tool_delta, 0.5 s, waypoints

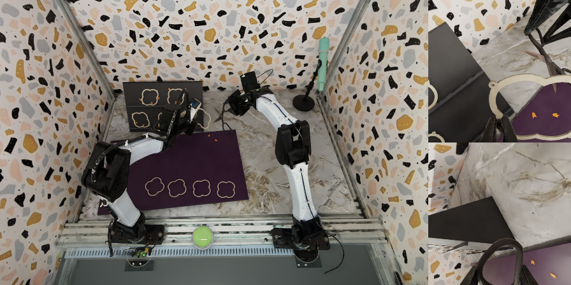R 49 787 742, -55 72 43, 54 70 -48, 39. L -101 753 651, 42 45 78, 79 24 -57, 5. Camera 928, -2 82 57, 100 2 0

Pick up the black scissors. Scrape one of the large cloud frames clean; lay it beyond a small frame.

R496499500501497501461 L433552458496431481495
